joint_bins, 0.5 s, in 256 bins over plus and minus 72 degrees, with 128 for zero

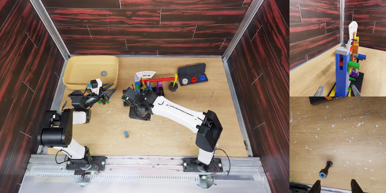R joints 58 104 93 -63 2 63, 213 37 157, 17 22 -96, -6 -97 -23, 39. L joints 1 92 27 73 58 -7, 351 169 208, 54 -84 7, -84 -54 1, 35. Camera -137 -15 981, 49 2 -87, 2 -100 -1

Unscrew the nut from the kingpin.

138 149 151 115 127 142 102 128 128 128 128 128 128 96
